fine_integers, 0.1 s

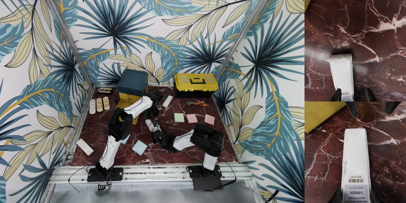R 267 3 17, 72 34 -61, 41 -91 -2, 40. L 357 23 78, 5 -6 -100, 40 -92 8, 32. Camera -113 76 901, 60 -6 -80, -3 -100 5
26730,272,1727,-25899,-5476,-12688,3963,35668,2328,7776,30063,6237,576,3176

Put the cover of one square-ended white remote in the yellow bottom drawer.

26995,-327,1220,-26226,-5546,-12978,0,34578,3601,4980,30853,6429,-106,3074
